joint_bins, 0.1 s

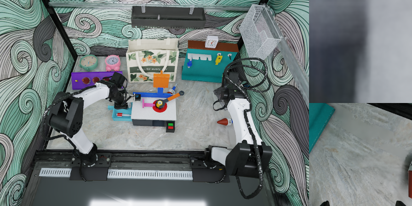R joints -5 67 57 -49 15 55, 281 -374 194, 48 -31 -82, -82 -49 -30, 65. L joints -22 95 59 -38 12 66, 304 146 72, 17 -30 -94, -99 -3 -17, 45. Camera -194 -12 931, 51 0 -86, 1 -100 1

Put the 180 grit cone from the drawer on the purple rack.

126 136 134 116 133 137 177 128 128 128 128 128 128 0
